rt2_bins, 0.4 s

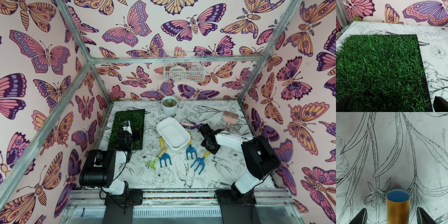R 282 -217 23, 20 -17 -97, -66 -75 -1, 54. L 386 315 98, 92 9 -38, 10 -99 0, 88. Camera -121 56 905, 63 1 -77, -1 -100 -1

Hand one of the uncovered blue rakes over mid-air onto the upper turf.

0 128 128 128 128 128 128 100 128 128 128 128 128 128 0
